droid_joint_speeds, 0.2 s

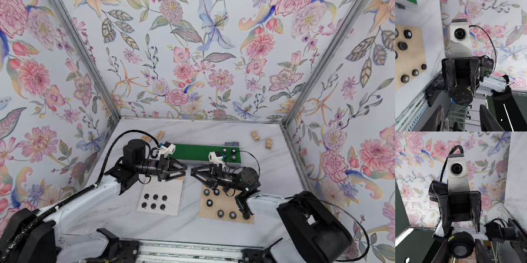R joints 30 91 27 76 -52 104, 242 -9 239, 12 98 14, -5 15 -99, 29. L joints -23 75 43 9 64 -69, 243 40 247, 3 -98 -17, 0 -17 99, 43. Camera -44 -36 809, 65 4 -76, 6 -100 -1

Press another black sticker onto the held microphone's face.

[-0.05, -0.18, 0.06, -0.48, -0.09, -0.32, 0.76, 0.04, -0.04, 0.12, -0.44, -0.04, 0.28, 0.61]
